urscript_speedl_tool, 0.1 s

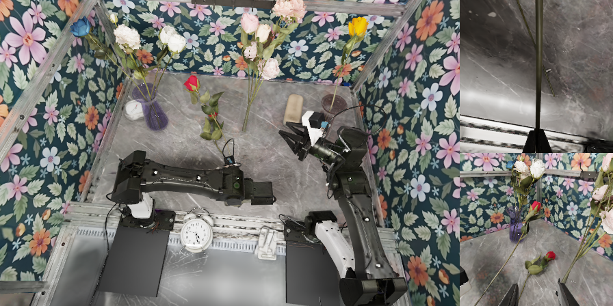R 176 606 397, -77 10 63, 63 0 78, 34. L 45 802 277, 12 91 40, 95 -21 21, 4. Camera 946, 1 89 46, 100 -1 0

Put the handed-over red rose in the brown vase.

speedl(in_tool([0.126, -0.028, 0.071, -0.03, 0.00, -0.02]), a=5) # right
rq_move(163) # right
speedl(in_tool([-0.028, -0.027, -0.024, -0.25, 0.29, 0.30]), a=5) # left
rq_move(255) # left
